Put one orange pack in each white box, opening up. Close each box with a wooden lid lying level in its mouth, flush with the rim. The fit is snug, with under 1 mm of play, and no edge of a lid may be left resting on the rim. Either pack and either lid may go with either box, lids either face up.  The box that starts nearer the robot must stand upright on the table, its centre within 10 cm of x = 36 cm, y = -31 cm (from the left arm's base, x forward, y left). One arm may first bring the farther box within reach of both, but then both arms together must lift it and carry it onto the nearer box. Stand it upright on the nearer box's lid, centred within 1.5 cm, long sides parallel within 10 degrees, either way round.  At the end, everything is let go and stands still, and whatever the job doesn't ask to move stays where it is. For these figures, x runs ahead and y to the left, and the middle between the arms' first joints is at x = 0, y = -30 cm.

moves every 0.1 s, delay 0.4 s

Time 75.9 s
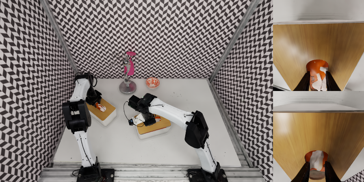C551 R516697346516598515471490595030 L428700379509600498562496578028

R500497500 L495503499499500502509
R500497500 L495503499499500502509
R499497500 L495504499499500502509
R499497500 L495503499499500502509
R499497501 L495503499499500502509
R499498501 L495503499499500502509
R499499501 L495503499499500502509
L495503499499500502509
L495503499499500502509
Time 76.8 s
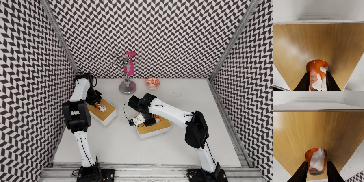C551 R517697346517597515471491595036 L428700379509600498562496578028

R507499502496501505484 L495503499499500502509
R516498503491501509484 L495503499499500502509
R522498504488501513478 L495503499499500502509
R523499504487500514486 L495503499499500502509
R515505501490498512493 L495503499499500502509
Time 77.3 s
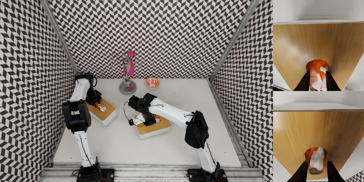C551 R517697346516598514471491595033 L428700379509600498562496578028

R508512498493497509500 L495503499499500502509
R504518497495496505500 L495503499499500502509
R504518498497497504500 L495503499499500502509
R507513500499497504500 L495503499499500502509
R512509501500498503500 L495503499499500502509
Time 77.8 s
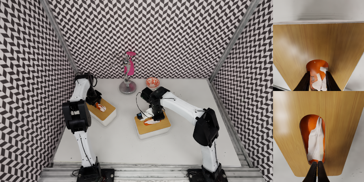C551 R527695349505600502477499597004 L428700379509600498562496578028

R509504501501498503500 L495503499499500502509
R505502499501498503500 L495503499499500502509
R504503497 L495503499499500502509
R504504495 L495503499499500502509
R506504495 L495503499499500502509
